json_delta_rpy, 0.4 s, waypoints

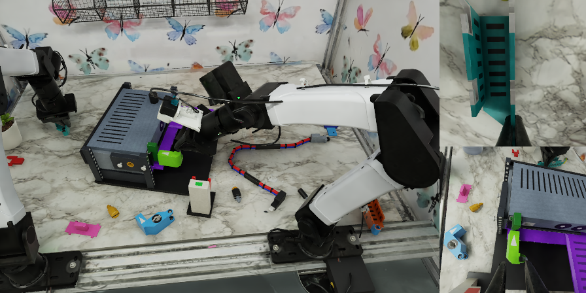R 208 -25 168, 25 72 -64, 97 -20 16, 23. L 447 328 45, 21 6 -98, 24 -97 -1, 4. Camera -307 -70 685, 69 -6 -72, -10 -100 -1

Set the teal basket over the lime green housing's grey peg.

{"right": {"position": {"x": -12.9, "y": -30.8, "z": -9.0}, "rotation": {"roll": -4.4, "pitch": -9.0, "yaw": 4.5}}, "left": {"position": {"x": 2.4, "y": -40.1, "z": 72.1}, "rotation": {"roll": 0.2, "pitch": -1.8, "yaw": -9.4}, "grip": 0.00}}
